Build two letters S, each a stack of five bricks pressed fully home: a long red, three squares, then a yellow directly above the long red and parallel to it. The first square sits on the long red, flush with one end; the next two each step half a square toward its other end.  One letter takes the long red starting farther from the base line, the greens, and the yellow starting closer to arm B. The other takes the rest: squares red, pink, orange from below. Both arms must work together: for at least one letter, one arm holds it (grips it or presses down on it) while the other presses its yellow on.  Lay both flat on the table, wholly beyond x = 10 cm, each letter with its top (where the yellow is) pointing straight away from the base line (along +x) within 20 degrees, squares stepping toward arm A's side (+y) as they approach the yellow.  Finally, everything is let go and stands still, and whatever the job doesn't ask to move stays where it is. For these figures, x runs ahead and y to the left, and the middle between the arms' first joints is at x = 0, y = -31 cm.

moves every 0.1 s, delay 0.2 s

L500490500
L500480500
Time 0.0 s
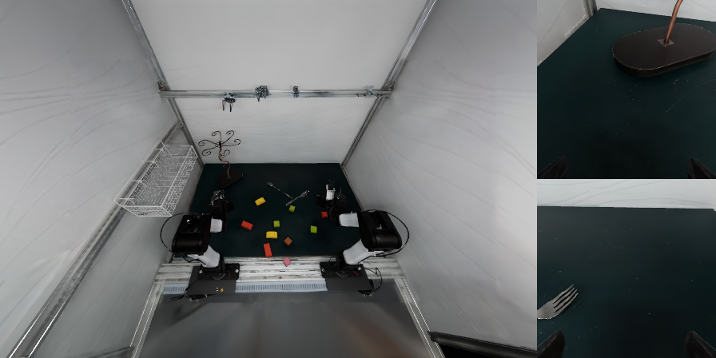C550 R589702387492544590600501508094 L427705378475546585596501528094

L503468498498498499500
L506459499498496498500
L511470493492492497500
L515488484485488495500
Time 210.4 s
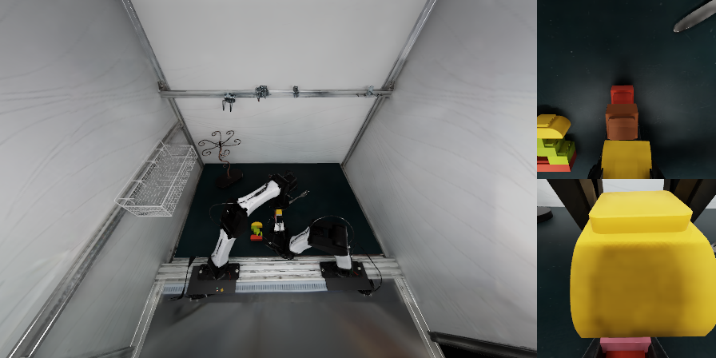C550 R514710349496526596600499505031 L518692354505600504600495501031

L497515499
L496517498
L497516498
L497513499
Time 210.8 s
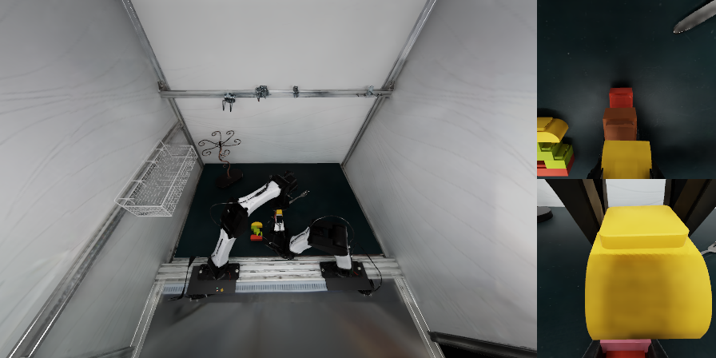C550 R514710349496526596600498505031 L518694354505600504600495501031

L497510499
L497508499
L496508498
L496508497
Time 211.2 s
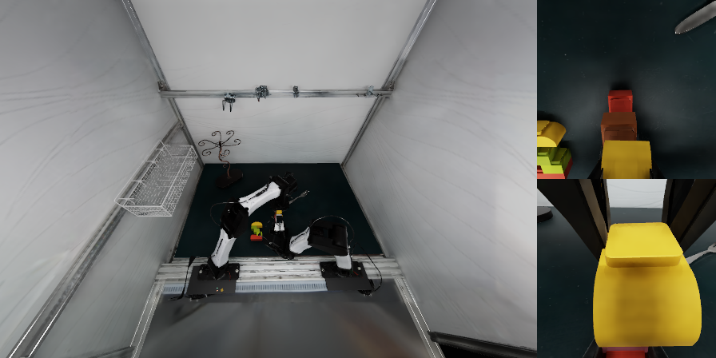C550 R514710349496526596600498505031 L518695354506600504600494501031

L496508497498500502490
L496507498
L497505499
L498503500
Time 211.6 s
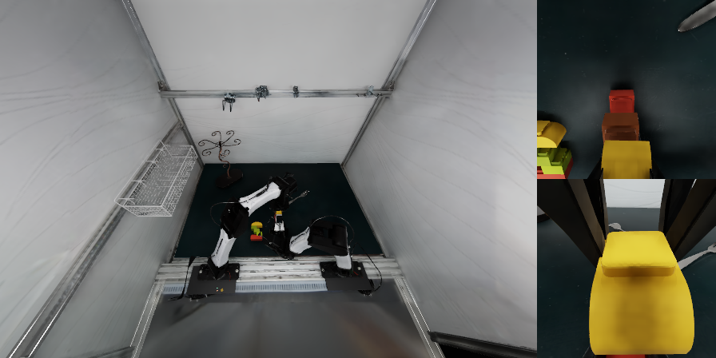C550 R514710349496526596600498505031 L518696354505600503600495501031

hold
hold
hold
L498500502
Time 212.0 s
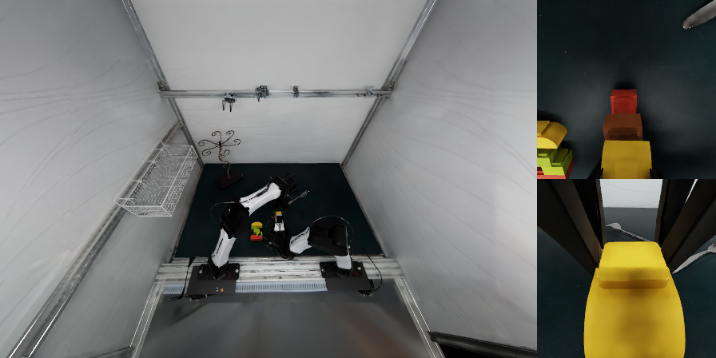C550 R514710349496526596600498505031 L518697353504600502600496501031

L497500503
L498500502
hold
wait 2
L500502500500499501490
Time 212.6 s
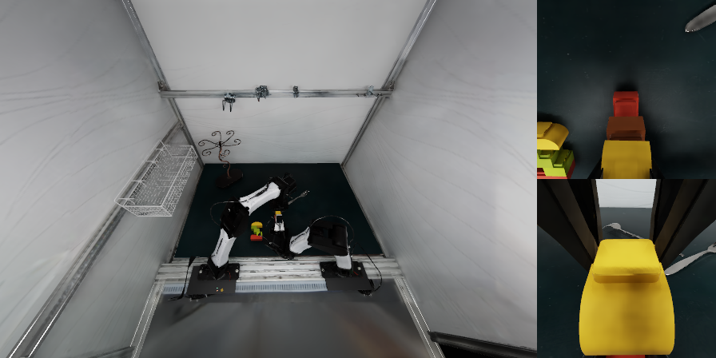C550 R514710349496526596600498505031 L517697354504600502600496501031

L500503500
L500505499499499501490
L500505499499499501490
L499507499499500502490
L499508499498500502490
L500506499
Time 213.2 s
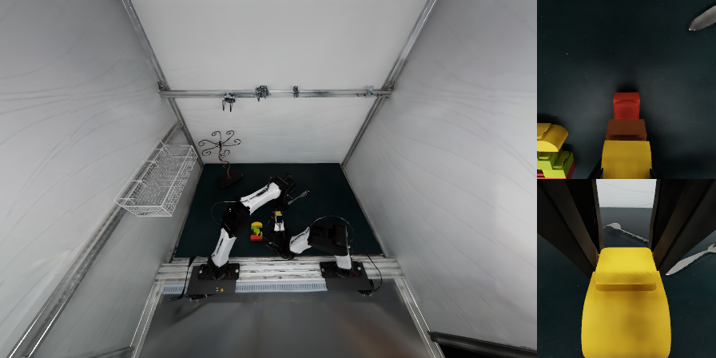C550 R514710349496526596600498505031 L517699354503600501600497501031

L499505500
L500505500
L500505500
L500505500
L500505500
L500504500
L500504500
L500506500500499500490
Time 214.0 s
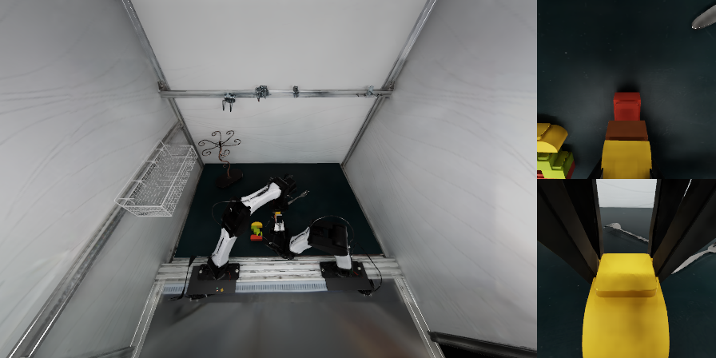C550 R514710349496526596600498505031 L517699354503600500600497501031

L500508501501499500490
L500511500
L499513499
L499512499
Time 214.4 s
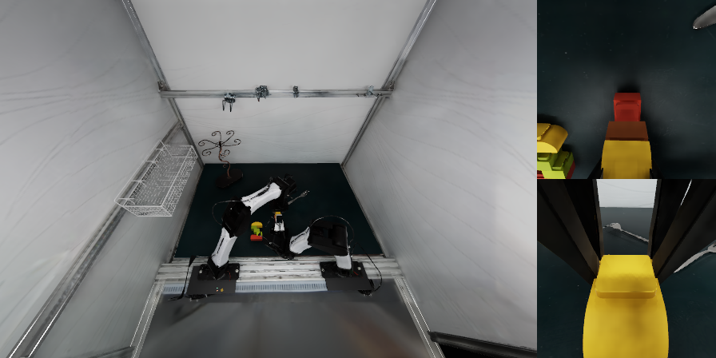C550 R514710349496526596600498505031 L517700354502600500600498501031

L499512499
L499511499
L499511499
L499511499
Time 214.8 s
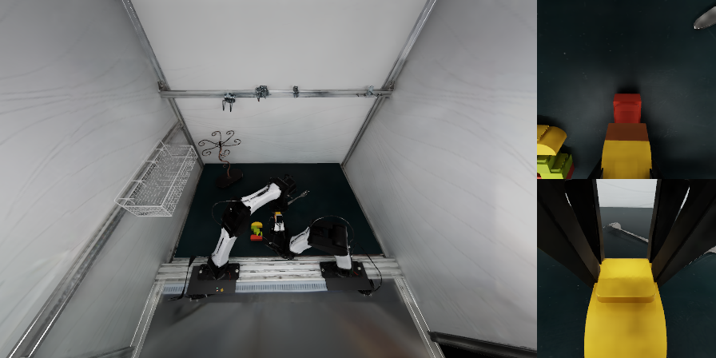C550 R514710349496526596600498505031 L517700354503600501600497501031

L499512499
L499511499
L499511499
L499512499
L499511499
L499511499
L499511499
L499511499
L499511499
L499508499
L500504500
L500502500500500500490
L500500500
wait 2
R501500500500501500540 L501500501500500500525
R501500500500501500540 L501500501500500500525
R500499500501500501540 L501500501500500499522
R498496501501500503510 L501492502
R497495501502500504505 L502487502503500497500
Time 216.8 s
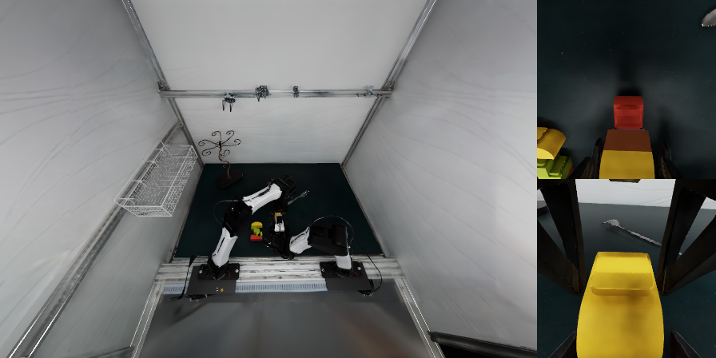C550 R515711348497528596600495505073 L517704354500600498600500501055

R496494501502500504500 L501487501502500497500
R496495501502500503500 L501488501502500498500
R497496501 L500488501502500498500
R499498501 L500479501504500498500
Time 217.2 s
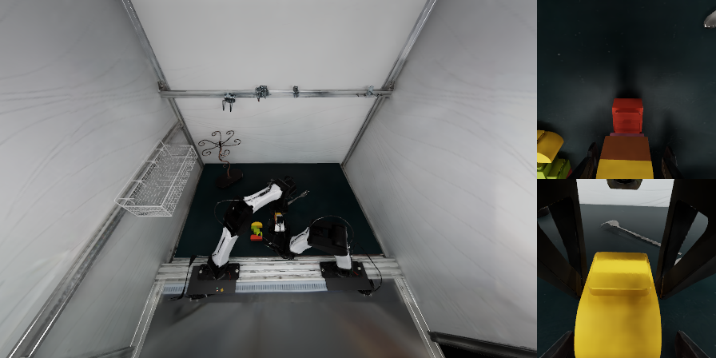C550 R514711348496527596600497505077 L517704354501600499600499501055

L500471501505500499500
R500497495 L500461501506500500500
R500494489 L499456500507501501500
R501494490 L497467498505501502500
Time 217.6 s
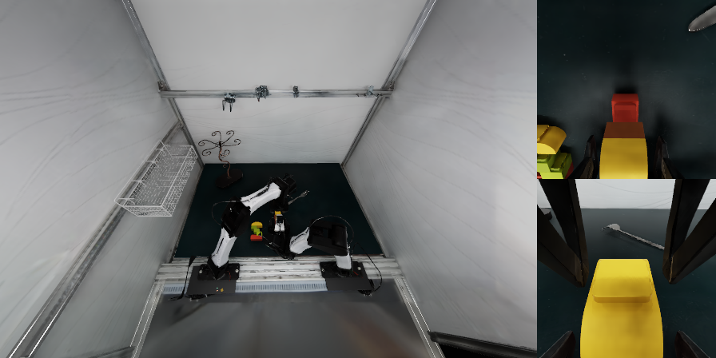C550 R514710349496525597600499504077 L518696355505600503600495501055

R502488482 L493475495507504504500
R504480477499501502500 L493480494509507504500
R514477471496501503500 L493487495512513504500
R524479469494502503500 L493494497514517503500
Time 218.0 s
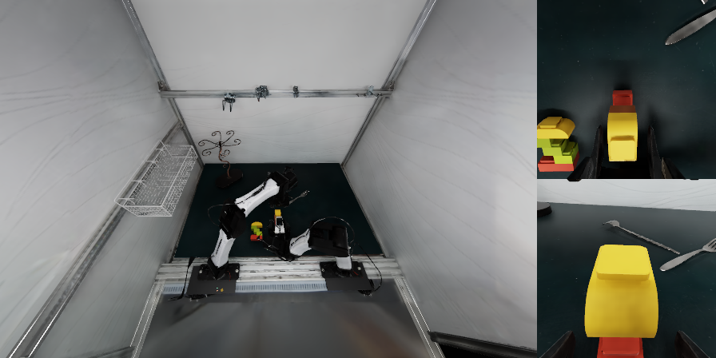C550 R515710345496526596600495505077 L517686356506599510600494500055

R524487479495502501500 L495501500511514503500
R533495481493503499477 L500504505512514501500
R541502481491502498477 L503505507513514500500
R543502479490502498487 L502506504513515500500
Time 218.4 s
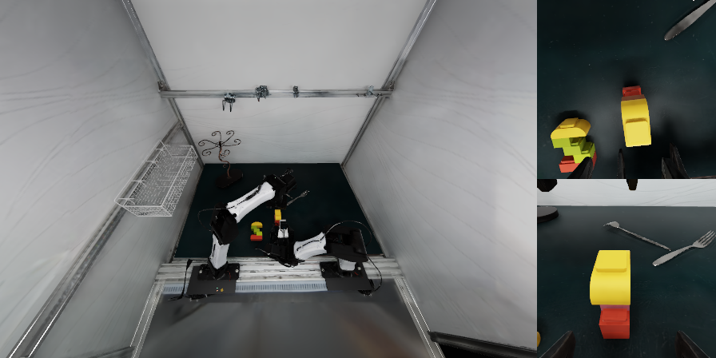C550 R519704336495530595600499506067 L514682353507598520599496486055

R540501479489501499500 L503502505515517498500
R537503480489501499500 L504500506517520496500
R529505485491501499500 L504501506519522495500
R520504490493501498500 L506500507519523494500
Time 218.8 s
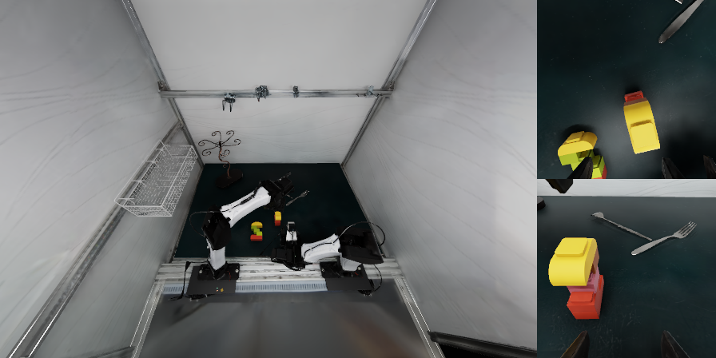C550 R530703331496537593600500505055 L512683352512595528596497471055

R511504495495501499500 L508499509520523492500
R508502496496500499500 L510498510520523491500
R506501496497500499500 L510498509519524490538
R506500497497500499500 L511496510518524488538
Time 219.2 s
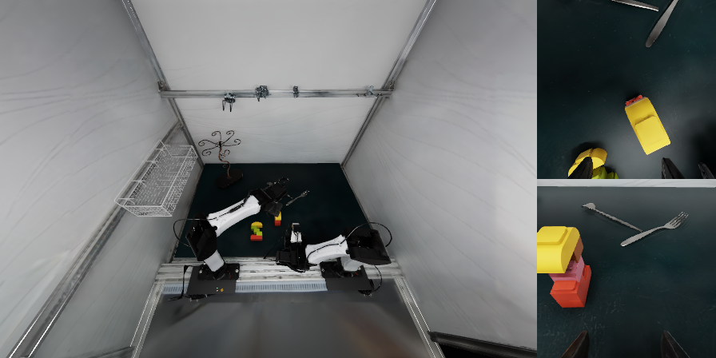C550 R533704329496540592600499504055 L510683350523590537588498453055

R504500497 L511496509517524487520
R503500498 L512495508517525486500
R502501499 L513494506517525485500
L513493505516525484500
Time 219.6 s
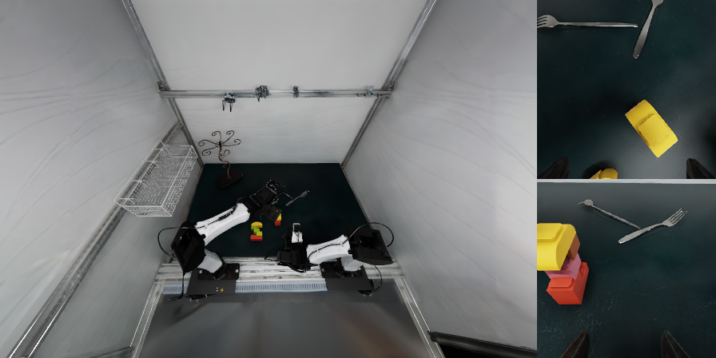C550 R534704328497542591600499504055 L508684350539582543576498435092

L514493503516526483500
L514493502515527483500
L513497501515527482500
L513500499514527481500
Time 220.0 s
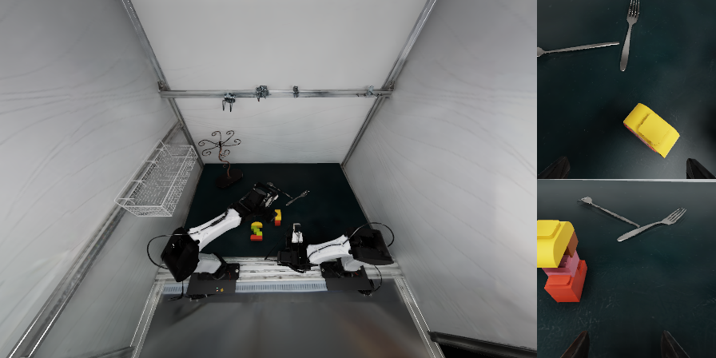C550 R535705328497543590600499504055 L507685349557571541562497421092

L512506497514528480500
L513508496513528479500
L513511496512528479500
L512513495511527480500
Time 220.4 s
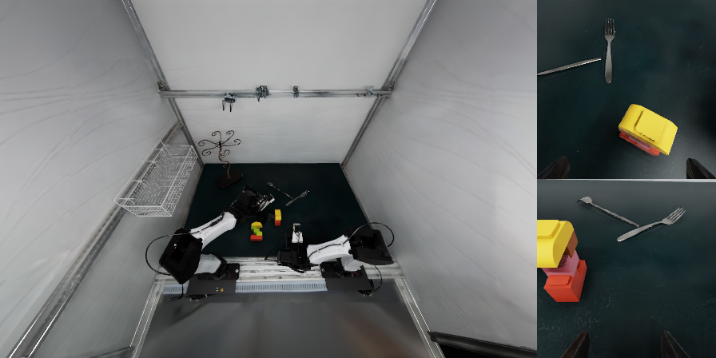C550 R535705328497543590600499504055 L506688349575558533544495410092

L511506494510523484500
L510502494510520485500
L509501493509518486500
L505506493507516488500
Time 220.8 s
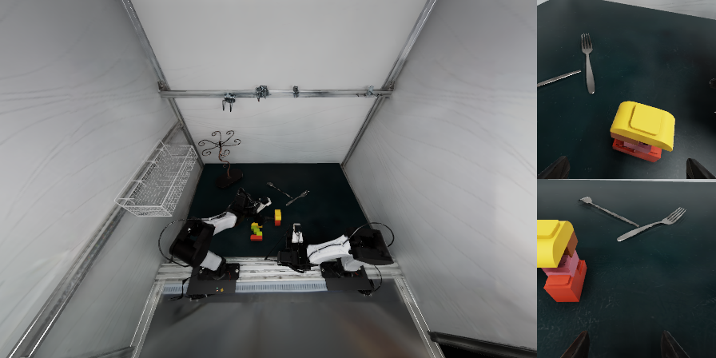C550 R535705328497543590600499504055 L506693348589542519523495403092

L503510492504515490500
L504507492504512492500
L503507492503511492500
L503508493503511492500
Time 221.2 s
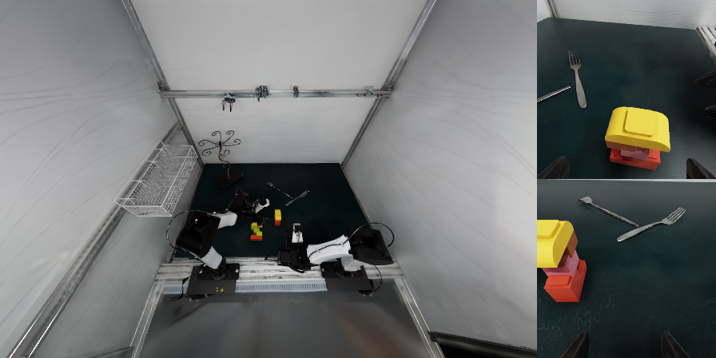C550 R535705328497543590600499504055 L506694348593535512513497401092

L501511494502511492500
L501510493502509494500
L502505494502507495500
L503501495503505496500
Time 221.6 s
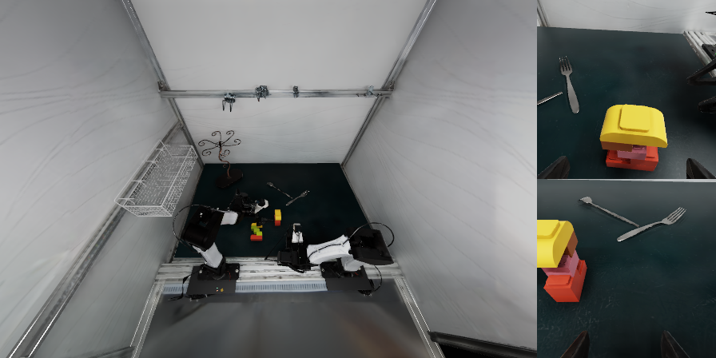C550 R535705328497543590600499504055 L506696347595529505506497400092

L503503495501504497500
L502505495501504498500
L502506495500504498500
L501506496499503498500
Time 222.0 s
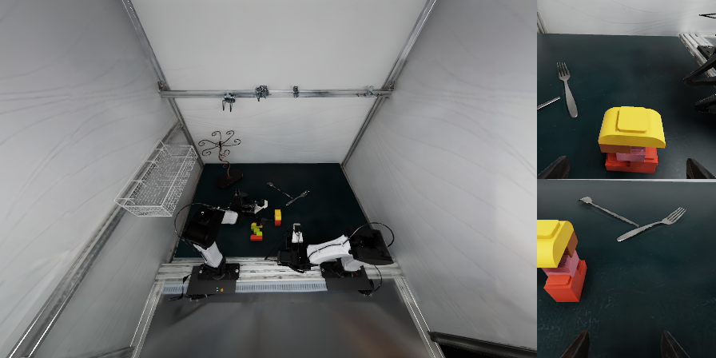C550 R535705328497543590600499504055 L506695347596527504504500400092

L501504497
L500502498
hold
hold
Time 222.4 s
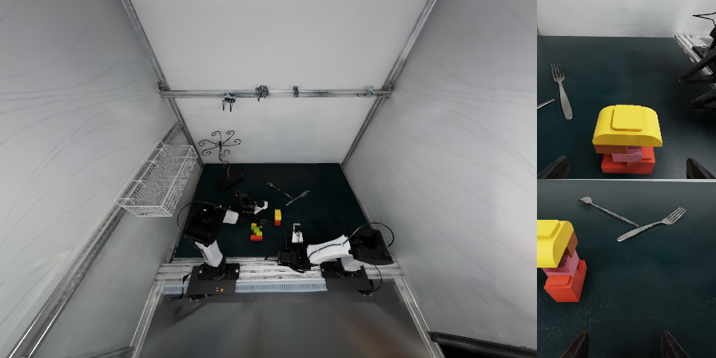C550 R535705328497543590600499504055 L506696346597525501501500400092

hold
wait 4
L505502502
L510503504
L519505506
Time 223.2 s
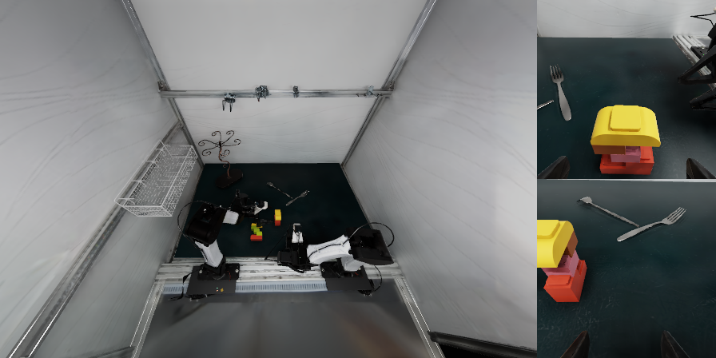C550 R535705328497543590600499504055 L506697346597525500501500400092

L525503508502500500500
L528500509503500500500
L526496510505498499500
L520494509505497499500
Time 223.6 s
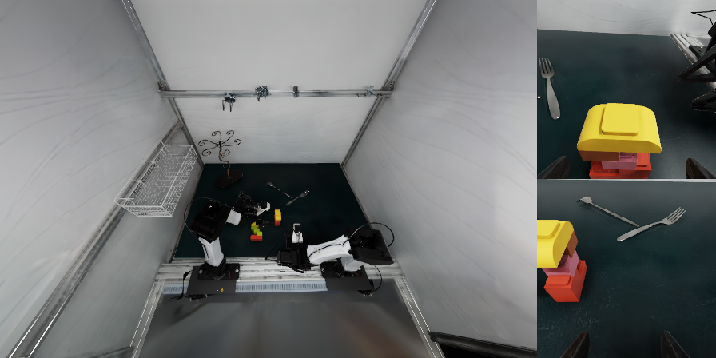C550 R535705328497543590600499504055 L511700345597526498499495400092

L515495508505497499500
L510494508504497499500
L507495508503498500500
L505495507503498500500
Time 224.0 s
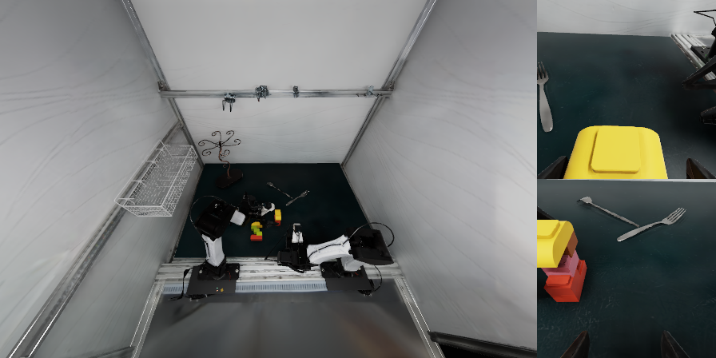C550 R535705328497543590600499504055 L516701345597525498499496400092

L505495507503498500500
L505495507503498500500
L505495506503499500500
L504495506503499499500
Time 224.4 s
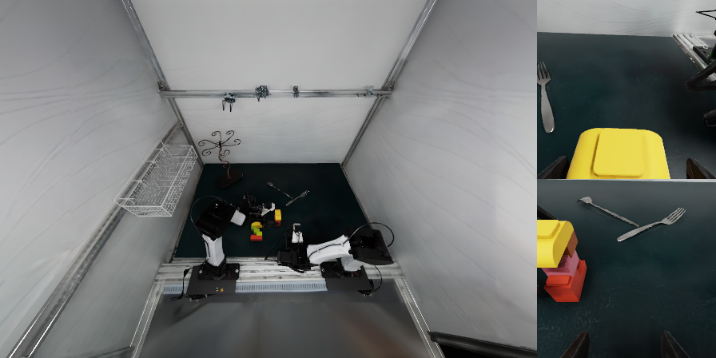C550 R535705328497543590600499504055 L516701346597526499500497400092

L503495505
L501498503501499500460
L501499501501500500460
L500500500500500500460
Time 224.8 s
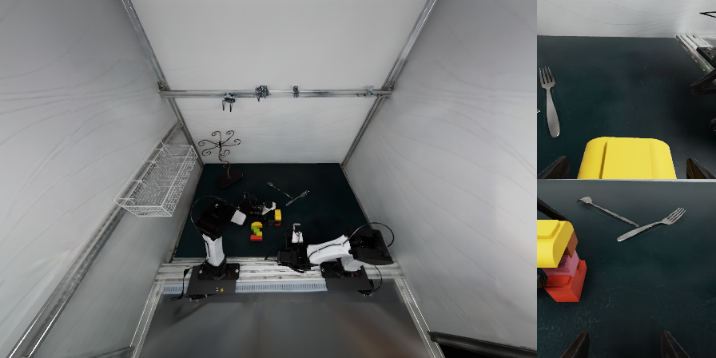C550 R535705328497543590600499504055 L517700347597525500501499400083

L500500500500500500460
L500500499500500500460
L500500499500500500460
hold
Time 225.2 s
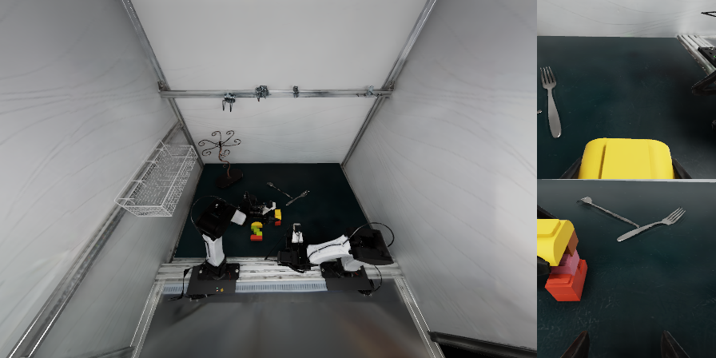C550 R535705328497543590600499504055 L517700347597525501501499400063

hold
L500489500
L500479500
L500466499500499501490
L500454499501498502490
L499459499500494507490
L497473498498489511490
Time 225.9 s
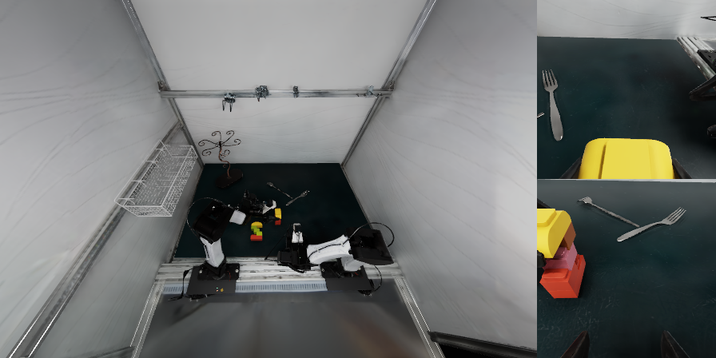C550 R535705328497543590600499504055 L517695347597526501502499400063

L495493496495485516490
L493505496493482520490
L492508498492479521490
L491506501493477522490
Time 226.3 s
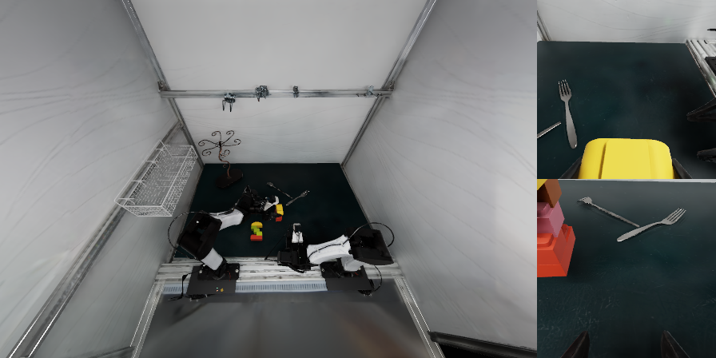C550 R535705328497543590600499504055 L519685346593536511512501401063

L490503503493477521490
L488503504493476521490
L487504504492476520490
L486506502491475520490
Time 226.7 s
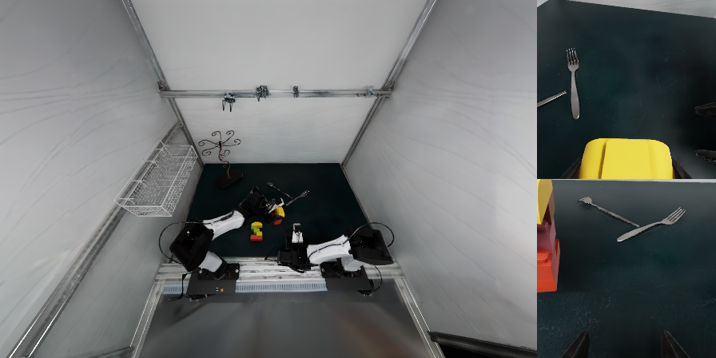C550 R535705328497543590600499504055 L520687345582553522527499404063

L485507501490475519490
L485507501490475519490
L484511501488475518490
L484516500487476519490
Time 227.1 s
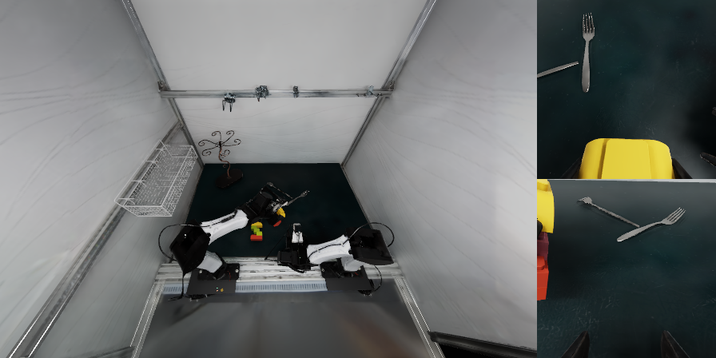C550 R535705328497543590600499504055 L519689345565569532546498411063

L483519498485476519490
L483518496485476518490
L483516495485476517490
L482515494484476517490
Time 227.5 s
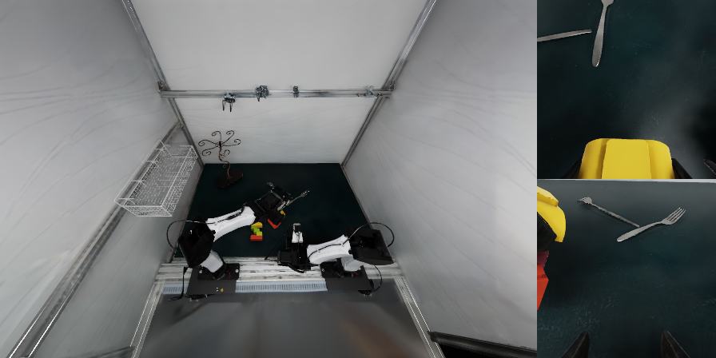C550 R535705328497543590600499504055 L519692345546582534563497423063

L482515494483477516490
L482515492482477516490
L482514490482477515490
L482514489481477514490
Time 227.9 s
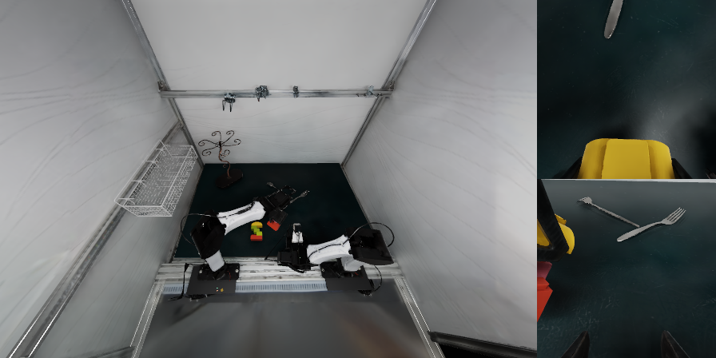C550 R535705328497543590600499504055 L518696345527592529578496438063

L482514487480478513490
L482513486479478513490
L483513484478479512490
L482512485477478511490
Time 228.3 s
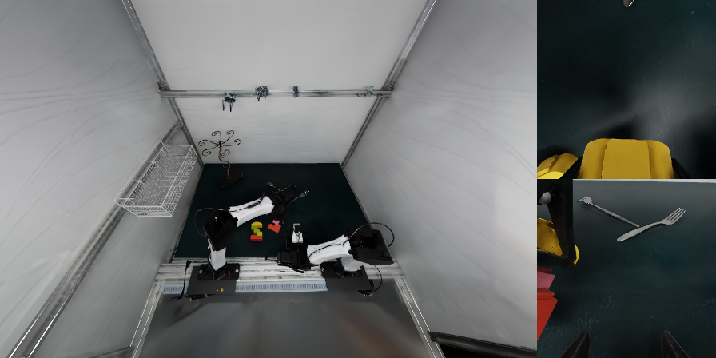C550 R535705328497543590600499504055 L518700345513598517590495456063

L481512485476478510490
L481511485476478509490
L482511483476479508490
L484511482476480507490
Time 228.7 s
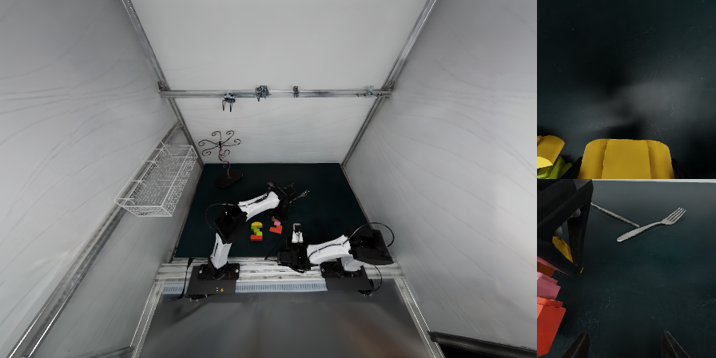C550 R535705328497543590600499504055 L518704345506600501597494475063

L485514483479483506490
L486516484482486505490
L487511486486491505490
L488511487490494505490
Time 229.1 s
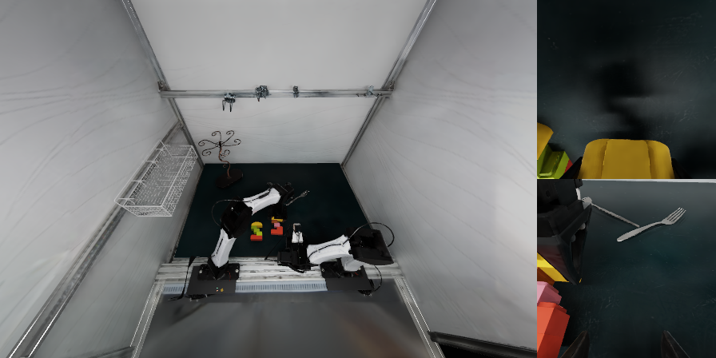C550 R535705328497543590600499504055 L516709344505599485600494493063

L488512488492496505490
L487514489493497505490
L487516489493498505490
L486514490493498505490
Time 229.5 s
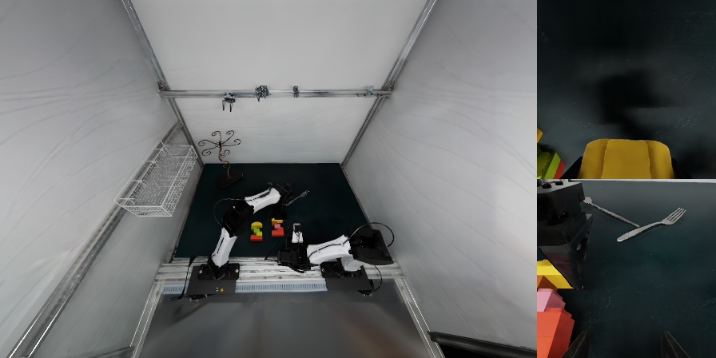C550 R535705328497543590600499504055 L516711343506598481600493499063

L487513490494498505490
L487513491494498505490
L486515491494498505490
L486513491494498505490
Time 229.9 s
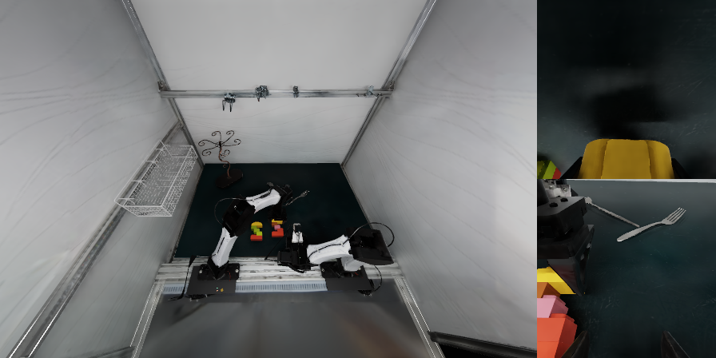C550 R535705328497543590600499504055 L516714342507598480600493499063

L486510490494498506490
L486507491494498505490
L486506491494498505490
L486506490494499505490
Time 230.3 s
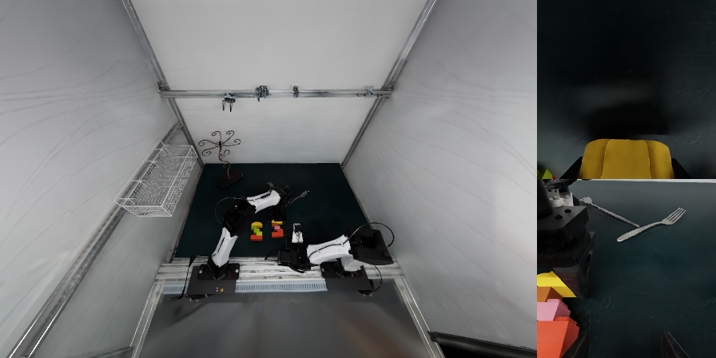C550 R535705328497543590600499504055 L516716342507598480600493499063

L486506490494499506490
L487505491494499505490
L490503492495499504490
L493500494497499503490
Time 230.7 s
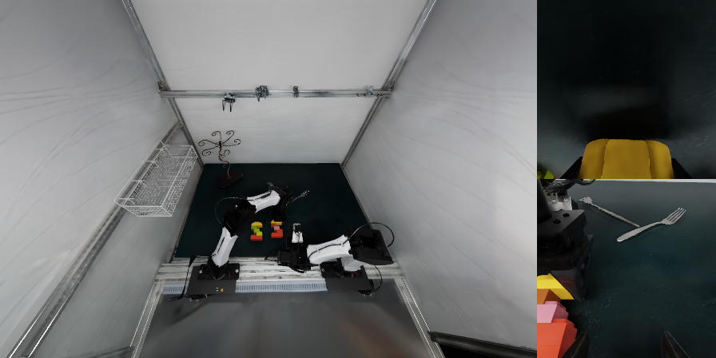C550 R535705328497543590600499504055 L515717342505597478600494500063

L496499496
L499499498
hold
hold
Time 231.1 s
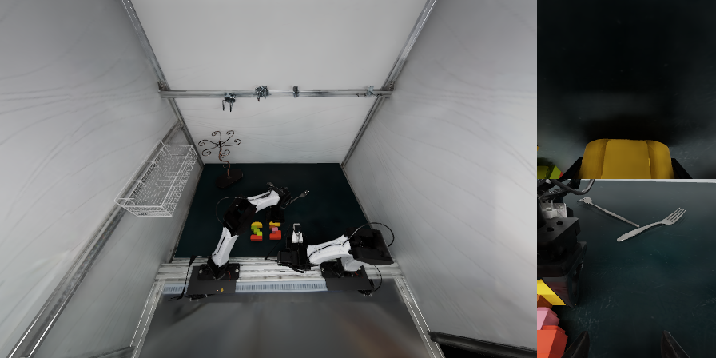C550 R535705328497543590600499504055 L512718340502597475600498501063

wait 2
L500501500
L500503500500501501490
L500504500
L500505500
L500504500
L500503500
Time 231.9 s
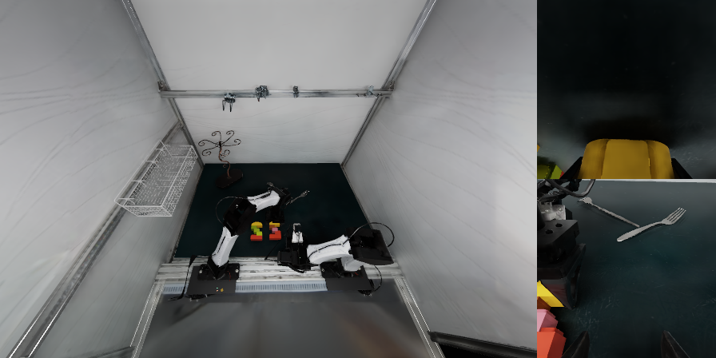C550 R535705328497543590600499504055 L512718340502597474600499501063

L500503501500500501519
L500503501500500500519
L501503501500501500518
L501502501
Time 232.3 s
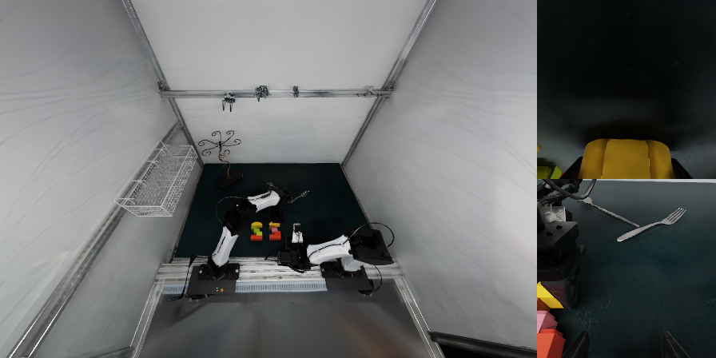C550 R535705328497543590600499504055 L512718340502596474600499501072

L501502501
L501501502
L501491502
L501482502
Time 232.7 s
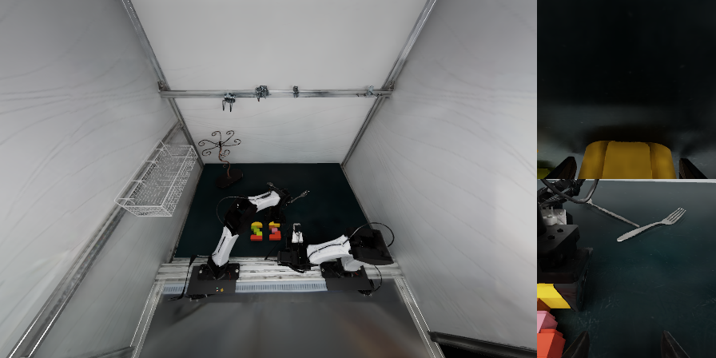C550 R535705328497543590600498504055 L512719339501596473600499501081

L501466501
L501453501
L496445497
L491441492
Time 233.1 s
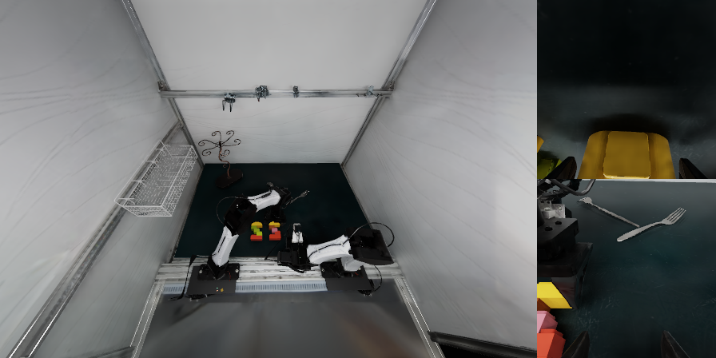C550 R535705328497543590600498504055 L512715340500596473600500502081

L486446488
L485452487
L489465491
L493476494
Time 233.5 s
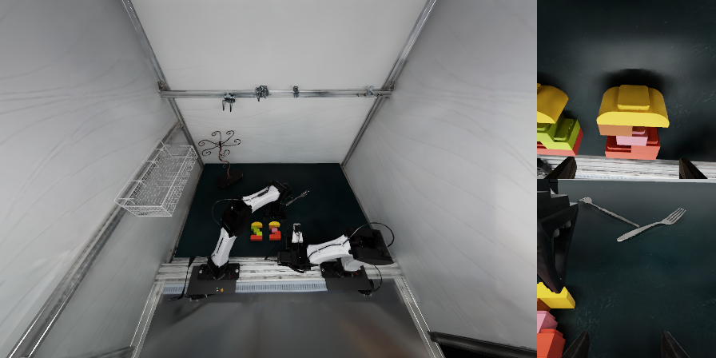C550 R535705328497543590600498504055 L511704338500596472600500502081

L496484497
L498486499
L498486500502500498500
L499486500502500498500
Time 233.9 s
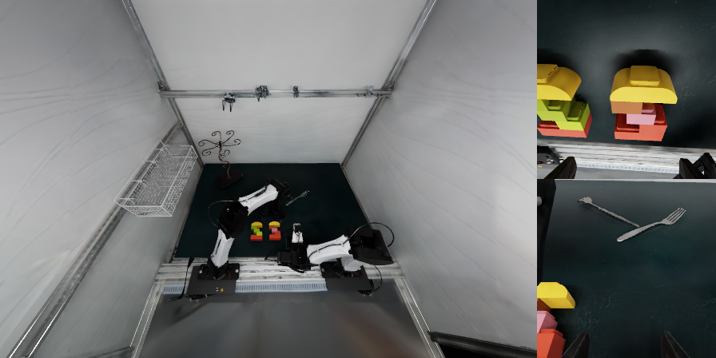C550 R535705328497543590600498504055 L509700336500596472600501501081

L499487500502500498500
L500489501502500498500
L501493502
L501498502
